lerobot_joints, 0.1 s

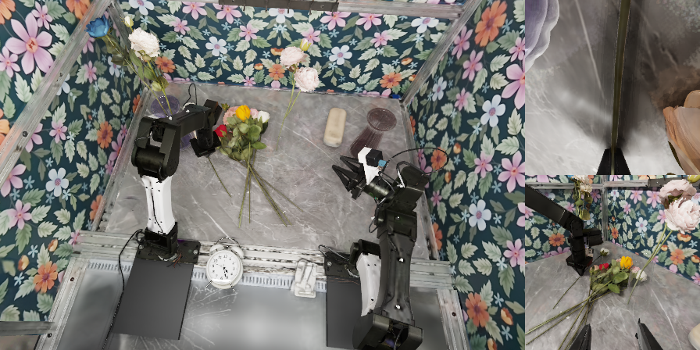R joints -12 32 28 -7 -64 -10, 219 -199 278, 61 78 -11, 79 -62 0, 35. L joints -11 118 82 -53 -6 -44, 377 247 15, 2 11 -99, 54 -84 -8, 4. Camera -183 -6 946, 46 3 -89, 8 -100 1
{"right_j1.pos": -11.7, "right_j2.pos": 32.4, "right_j3.pos": 28.5, "right_j4.pos": -7.5, "right_j5.pos": -64.3, "right_j6.pos": -9.8, "right_grip.pos": 38, "left_j1.pos": -10.6, "left_j2.pos": 118.4, "left_j3.pos": 81.6, "left_j4.pos": -52.6, "left_j5.pos": -5.9, "left_j6.pos": -44.3, "left_grip.pos": 4}

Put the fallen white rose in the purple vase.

{"right_j1.pos": -11.7, "right_j2.pos": 32.4, "right_j3.pos": 28.5, "right_j4.pos": -7.5, "right_j5.pos": -64.3, "right_j6.pos": -9.8, "right_grip.pos": 36, "left_j1.pos": -10.6, "left_j2.pos": 117.4, "left_j3.pos": 82.7, "left_j4.pos": -54.5, "left_j5.pos": -6.0, "left_j6.pos": -44.3, "left_grip.pos": 0}
